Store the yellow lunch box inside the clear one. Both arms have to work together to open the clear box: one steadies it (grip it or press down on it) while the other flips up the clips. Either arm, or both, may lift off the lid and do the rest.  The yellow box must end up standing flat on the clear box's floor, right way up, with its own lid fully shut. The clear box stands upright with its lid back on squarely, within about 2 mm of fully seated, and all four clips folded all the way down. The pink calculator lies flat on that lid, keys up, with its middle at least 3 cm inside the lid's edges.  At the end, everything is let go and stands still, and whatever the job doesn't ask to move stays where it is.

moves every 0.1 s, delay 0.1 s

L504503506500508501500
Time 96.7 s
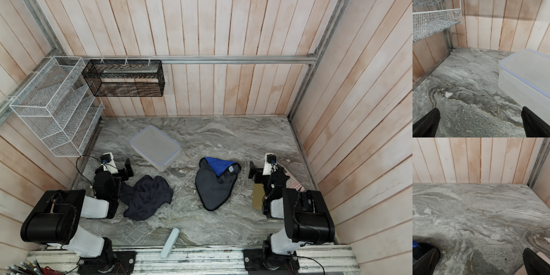C551 R563700375498524597600503501095 L398698375481521596598497520096

L507506511500515501500
L511509515500521502500
L515505518501525502500
L521501520503528502500
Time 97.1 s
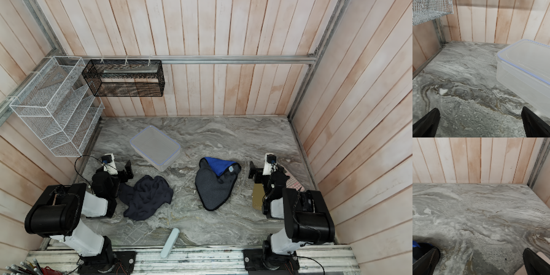C551 R563700375498524597600503501095 L398703377491526596599497510096

L522501519503530502500
L523505516502530502500
L523507514501530502500
L523508513501531502500
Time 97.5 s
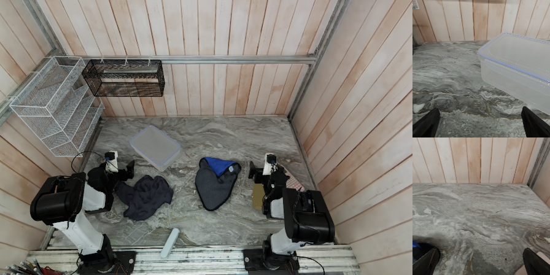C551 R563700375498524597600503501095 L402706382515527595599497485096

L523510512500531502500
L521511510499529502500
L521510506499526502500
L518510503499522501500
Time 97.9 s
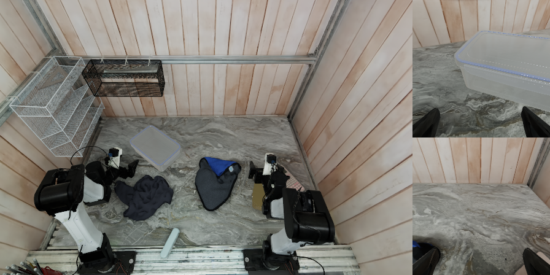C551 R563700375498524597600503501095 L406709388538527588592499461096

L513508500499516501500
L510508499499513500500
L508507501499512500500
L508507503499513500500
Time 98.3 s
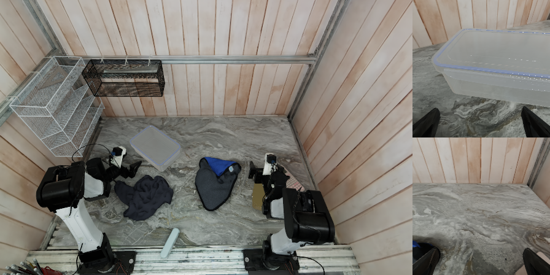C551 R563700375498524597600503501095 L410710388551527582585499447096

L507507504499513501500
L507507502499512501500
L505507500498509500500
L503506498498506499500
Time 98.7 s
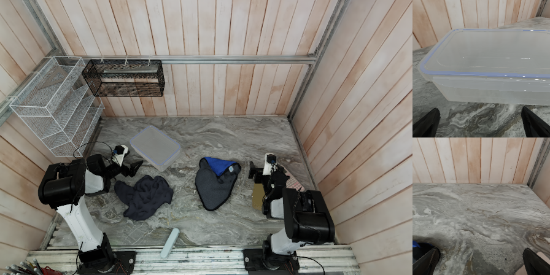C551 R563700375498524597600503501095 L412711390558528576579500439096

L501505497499504499500
L500503498499503499500
L500503499
L500502499
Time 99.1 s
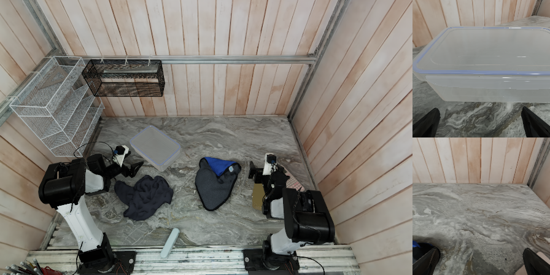C551 R563700375498524597600503501095 L413712390560529575578499437096

hold
hold
hold
hold
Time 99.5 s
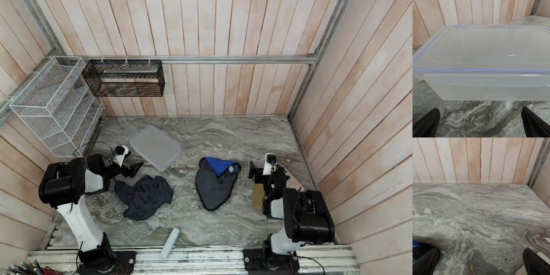C551 R563700375498524597600503501095 L413713390562529573577499436096

hold
hold
L509499512501499501500
L518498523502499501500
L526501524501500501500
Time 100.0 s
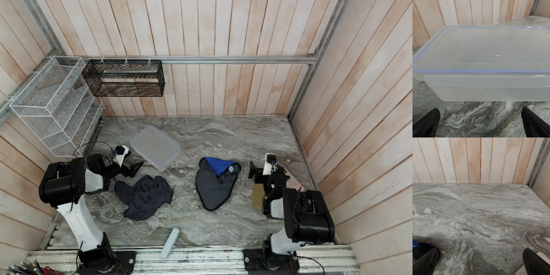C551 R563700375498524597600503501095 L413713391562528573576499435096

L531503519499502500500
L528502515498502500500
L524500514498502500500
L519500511498501500500
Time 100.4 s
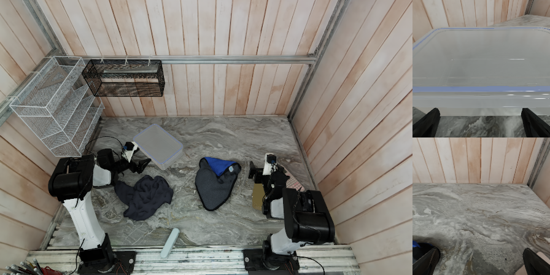C551 R563700375498524597600503501095 L422713397566529570573500431096

L517501508498501499500
L515503506498501499500
L515503507498501499500
L514501506498502499500
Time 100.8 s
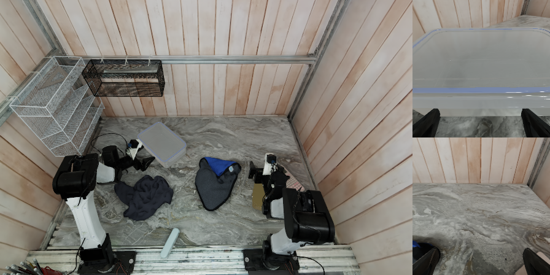C551 R563700375498524597600503501095 L427713399568528568570501429096

L512500505
L511500504
L512501503499502499500
L513501504
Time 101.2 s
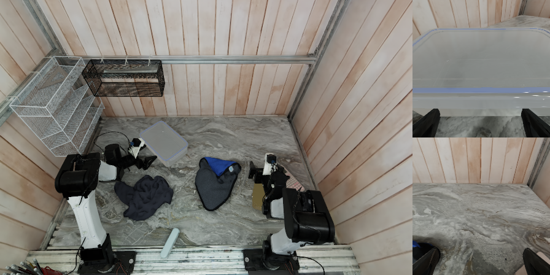C551 R563700375498524597600503501095 L429713400569529566569500427096

L512500504
L510500502
L508499501
L507500501
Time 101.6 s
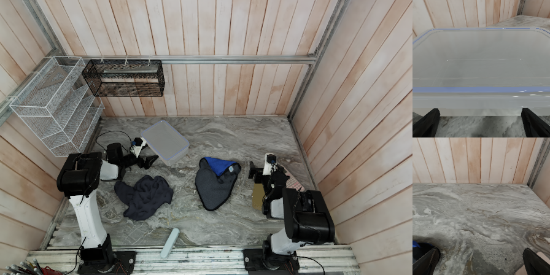C551 R563700375498524597600503501095 L431713401570528565568500427096

L507500501
L507500501
L506500501
L505500501
L502500501
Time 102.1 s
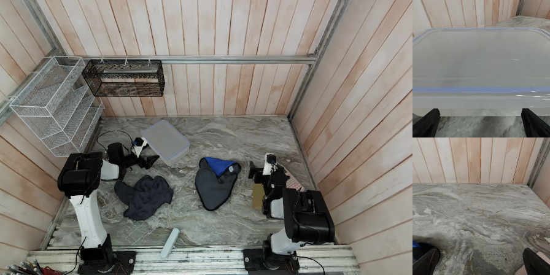C551 R563700375498524597600503501095 L432713401571528564567500426096

hold
hold
hold
hold
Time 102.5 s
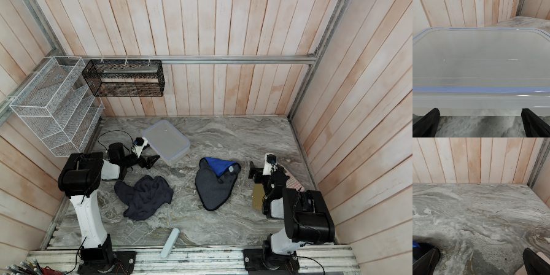C551 R563700375498524597600503501095 L433713401571529564567499426096

R495487504498499504500 L493497495497500497500
R490473508495497507500 L487494489494500493500
R485460513494496510500 L483491482490500490500
R485469510494496509500 L484490482491501491500
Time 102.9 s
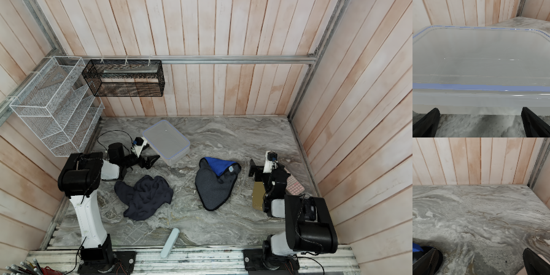C551 R563694377497523597600505501095 L432714401571529564568495427096

R478491510486495512500 L490485483490501489500
R471505511480494514500 L497480485490502488500
R468499514482494515500 L499480485489502487500
R466497519485495516500 L499479487488501487500
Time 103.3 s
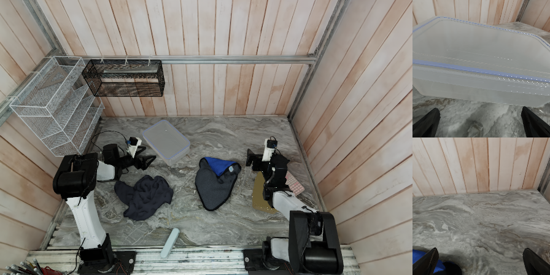C551 R557684382490528595599515505095 L428713398572529562568481430096

R465506521484496516500 L499478489488501486500
R463512523483497516500 L501477491488501486500
R461509523485497516495 L501477492488501486500
R461503523487497516495 L500476492488500486500
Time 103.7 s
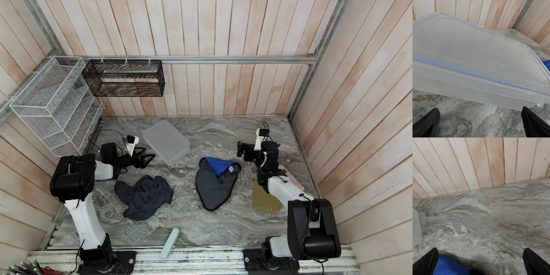C551 R546684390481539590595530508095 L429710396575529560566464434096

R461501524488496516500 L500475493489500486500
R470501517490497512500 L499476494493501489500
R469501517490497512500 L499477494493501489500
R466501517490496513500 L499477494492501489500
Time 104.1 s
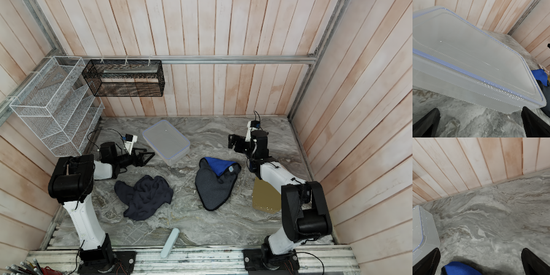C551 R535684398473544586590543507091 L430708395577527557562448441096

R459500523489495515500 L499475494490500488500
R468500516491496512500 L499476495493501490500
R468500516490496512495 L499476495494501490500
R466501517490496513495 L499477495494501489500
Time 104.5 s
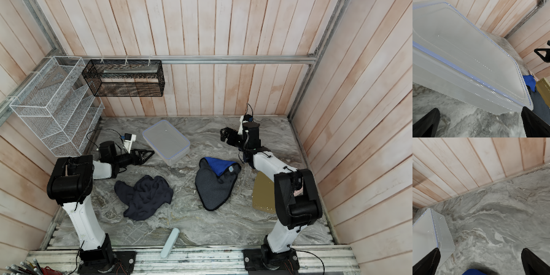C551 R526684405464547581584554506090 L430706394579526555557436448096

R459500523489495514500 L499476495493500488500
R467502515491496511500 L499476495496501491500
R467502514490496511500 L499477495495501490500
R466501516489496512500 L500478494494501489500
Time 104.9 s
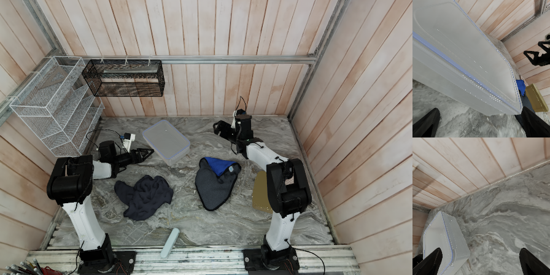C551 R516684412456548576577563504087 L431705394580525554552426457096

R459499523488495514500 L500480493492501488500
R467502515490496511500 L499481494495501491500
R467504512489495511495 L500483493494501490500
R465504513488495512495 L501484493493501489500
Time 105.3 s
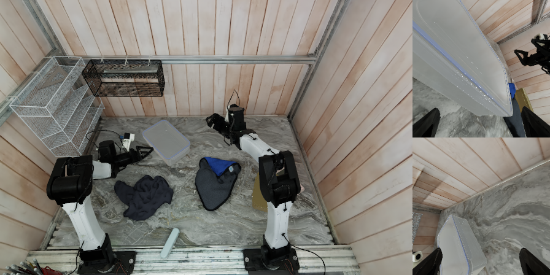C551 R507683420449548571569572501086 L431703393582523553545417466096

R459502521488495514500 L502485492491501488500
R467503513490496511500 L501488492494501491500
R465505510489495511500 L503490490492501490500
R463505511488495512500 L504492489490502489500
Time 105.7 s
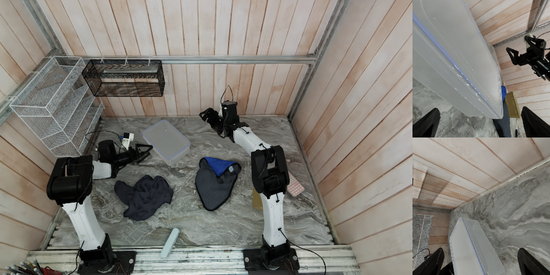C551 R498683426441547566560580498083 L432701393583520552537411474096

R457502517488494514500 L506493489489502488500
R452506513486494515494 L506493490487501487500
R452509507485494515495 L505494491486501486500
R456510503486494514500 L506496491487501487500
